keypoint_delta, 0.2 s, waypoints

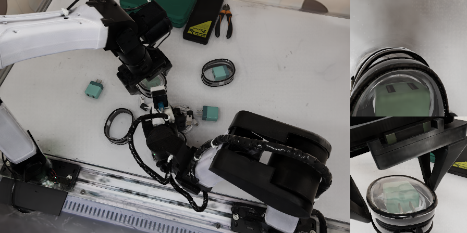R -45 597 331, -20 14 97, 98 -1 20, 10. L -67 599 388, 18 98 12, 80 -22 56, 77. Camera 698, 0 90 43, 100 0 0

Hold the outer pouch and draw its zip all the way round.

R518496504469498487456498493 L475499505540482454539500522
